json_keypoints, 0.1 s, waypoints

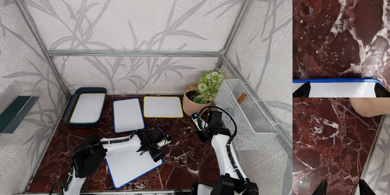R 301 -385 151, 51 -15 -85, 38 -84 38, 44. L 243 -129 43, 19 -40 -90, -91 -42 0, 84. Camera -121 -34 888, 69 -3 -73, -2 -100 2
{"right": {"points": [239.6, -366.8, 252.3, 288.3, -358.0, 138.4, 312.9, -412.2, 162.9]}, "left": {"points": [220.2, -80.9, 150.1, 196.1, -151.1, 42.5, 290.1, -107.2, 42.8]}}

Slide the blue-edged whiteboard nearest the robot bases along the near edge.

{"right": {"points": [239.1, -366.8, 253.2, 287.7, -357.4, 139.2, 312.5, -412.0, 163.8]}, "left": {"points": [221.1, -90.1, 141.3, 198.6, -162.6, 34.6, 293.1, -117.3, 35.3]}}
